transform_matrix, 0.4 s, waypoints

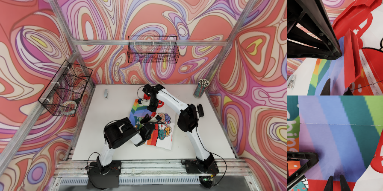R 370 -7 102, 3 4 -100, 95 -32 1, 9. L 339 24 77, 97 -10 -21, -23 -66 -72, 13. Camera -126 66 878, 64 -1 -77, -1 -100 0
right matrix: 0.324 0.946 0.028 0.370 0.945 -0.325 0.039 -0.007 0.046 0.013 -0.999 0.102; gripper: 0.009
left matrix: 0.066 -0.226 0.972 0.339 -0.747 -0.657 -0.102 0.024 0.662 -0.719 -0.212 0.077; gripper: 0.013

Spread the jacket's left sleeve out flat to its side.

right matrix: 0.329 0.944 0.027 0.370 0.943 -0.330 0.035 -0.007 0.042 0.014 -0.999 0.102; gripper: 0.004
left matrix: 0.060 -0.200 0.978 0.340 -0.726 -0.681 -0.095 0.024 0.685 -0.705 -0.186 0.084; gripper: 0.004
